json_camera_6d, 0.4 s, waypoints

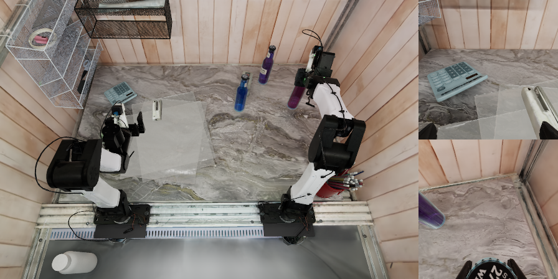R 389 -257 966, 14 -37 92, 98 17 -8, 30. L -330 -100 971, -3 -78 63, 100 -2 1, 95. Camera 924, 0 -46 -89
{"right": {"position": [0.389, -0.257, 0.966], "rotation": [0.126, -0.913, -0.388, 0.982, 0.171, -0.084], "gripper": 0.030}, "left": {"position": [-0.330, -0.100, 0.971], "rotation": [-0.004, -0.630, -0.777, 1.000, -0.022, 0.013], "gripper": 0.095}}

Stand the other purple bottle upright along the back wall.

{"right": {"position": [0.392, -0.281, 0.937], "rotation": [0.109, -0.868, -0.484, 0.982, 0.170, -0.085], "gripper": 0.000}, "left": {"position": [-0.330, -0.100, 0.970], "rotation": [-0.004, -0.630, -0.777, 1.000, -0.022, 0.013], "gripper": 0.095}}
